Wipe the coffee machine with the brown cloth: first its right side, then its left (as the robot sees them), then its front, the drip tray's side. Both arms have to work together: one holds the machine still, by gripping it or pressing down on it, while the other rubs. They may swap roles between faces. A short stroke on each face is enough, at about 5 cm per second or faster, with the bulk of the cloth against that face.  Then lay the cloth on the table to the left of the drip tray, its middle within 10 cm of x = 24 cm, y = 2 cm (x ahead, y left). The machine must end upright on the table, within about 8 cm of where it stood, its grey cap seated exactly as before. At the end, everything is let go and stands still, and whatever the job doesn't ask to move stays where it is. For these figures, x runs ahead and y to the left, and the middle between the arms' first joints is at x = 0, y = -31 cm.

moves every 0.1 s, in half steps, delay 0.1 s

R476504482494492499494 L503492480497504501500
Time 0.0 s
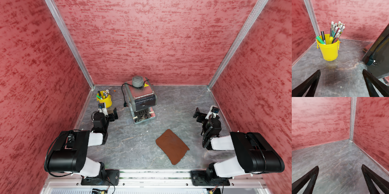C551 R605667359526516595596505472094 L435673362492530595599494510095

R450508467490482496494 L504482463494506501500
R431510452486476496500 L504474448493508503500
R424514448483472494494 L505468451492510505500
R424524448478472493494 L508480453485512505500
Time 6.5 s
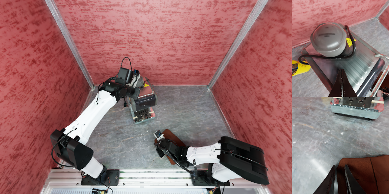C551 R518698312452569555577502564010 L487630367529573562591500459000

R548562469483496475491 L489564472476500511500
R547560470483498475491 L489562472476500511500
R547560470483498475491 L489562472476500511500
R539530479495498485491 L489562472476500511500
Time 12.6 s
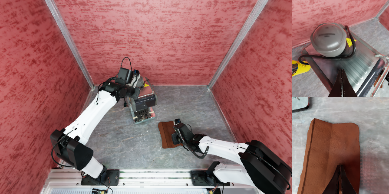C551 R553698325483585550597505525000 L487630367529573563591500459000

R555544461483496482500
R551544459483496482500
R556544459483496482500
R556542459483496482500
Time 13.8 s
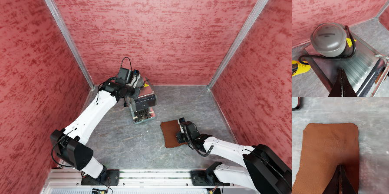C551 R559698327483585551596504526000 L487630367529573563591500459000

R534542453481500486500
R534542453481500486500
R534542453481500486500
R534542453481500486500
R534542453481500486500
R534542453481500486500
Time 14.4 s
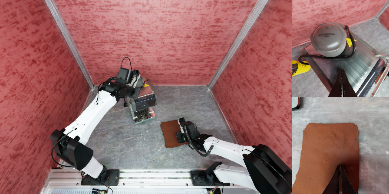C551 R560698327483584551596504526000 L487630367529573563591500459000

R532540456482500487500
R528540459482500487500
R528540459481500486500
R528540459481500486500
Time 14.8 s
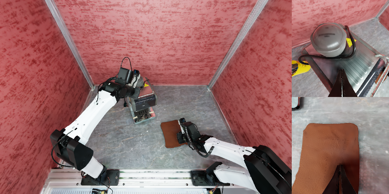C551 R560698327483584551596504526000 L487630367529573563591500459000

R528540459481500486500
R520514475489500491500
R512490489495500497500
R491460506504504498514
R465434526513506501510
R437426548524508503519
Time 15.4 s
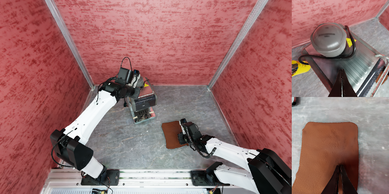C551 R561697325486586549597502526011 L487630367529573563591500459000

R419426563532510506511
R423442563532514506507
R420456564531516507512
R415456569536518511511
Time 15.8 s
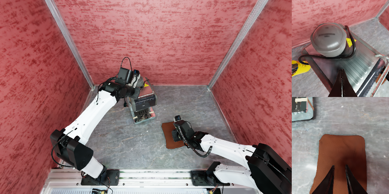C551 R550692330488582556597497525027 L487630367529573563591500459000

R408454572538516514506
R408466577538516514508
R411480579537516516508
R427482568533514516500
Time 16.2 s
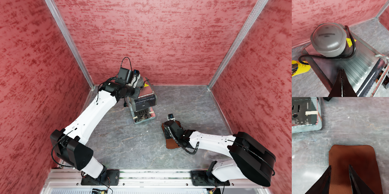C551 R539693336491576564598494521039 L487630367529573563591500459000

R447498559527510517500
R461508551524508518500
R467502545521506515500
R473506532517504515500
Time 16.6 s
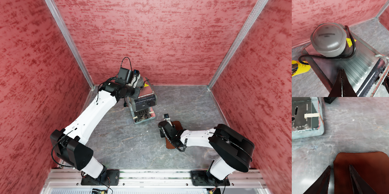C551 R535698341492572569598494518040 L487630367529573563591500459000

R477514518509502512500
R482526503499502509500
R487536490490500505500
R492542479482500503500
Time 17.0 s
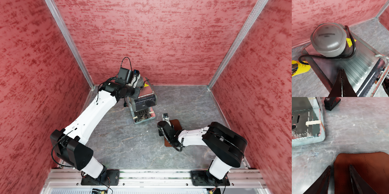C551 R534698344491568573599496516040 L487630367529573563591500459000

R494540480482500503500
R494546475478498501500
R495550471477498500500
R495554466474496500500
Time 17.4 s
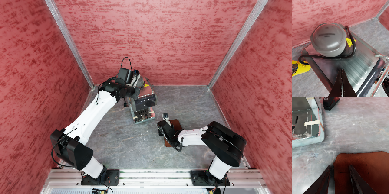C551 R533699344492569572599497514040 L487630367529573563591500459000

R496558465472496499500
R498562461471496498500
R498564458468494499500
R499564457471494498500
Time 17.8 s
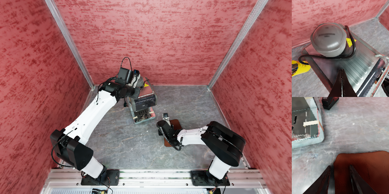C551 R533699344493570571599498513040 L487630367529573563591500459000

R499564457471494498500
R497564456471492498500
R500562458471492498500
R500562458471492498500
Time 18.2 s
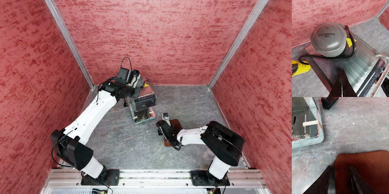C551 R533699345492570571599498512040 L487630367529573563591500459000

R500562458471492498500
R500562455472492496500
R500562455472492496500
R500562455472492496460
R501562456472492496460
R501562456472492496467
R501562456472492496467
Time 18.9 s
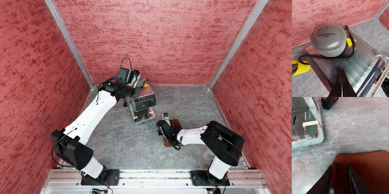C551 R533699345493570571599498512033 L487630367529573563591500459000

R501562456472492496467
R501562456472492496490
R501562456472492496490
R501562456472492496490
R501562456472492496490
R501562456472492496490
R501562456472492496490
R501562456472492496490
R501562456472492496490
R501562456472492496514
R501562456472492496508
R501562456472492496506
R508562458473494495500
R506562457473494495500
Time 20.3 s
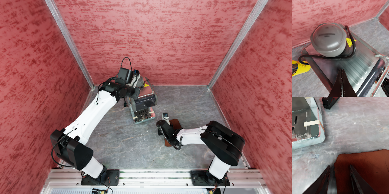C551 R533699345491570571599499513040 L487630367529573563591500459000

R506560457473494495500
R506560457473494495500
R506532475488494497500
R505502496504494500500
R497480498507494500500
R488458500510494499500
R486470500507494500500
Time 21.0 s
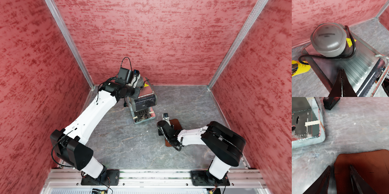C551 R533699344491570571599498514040 L487630367529573563591500459000

R485482505508496503500
R483502504507498504500
R485516502504498505500
R484526495498498503500
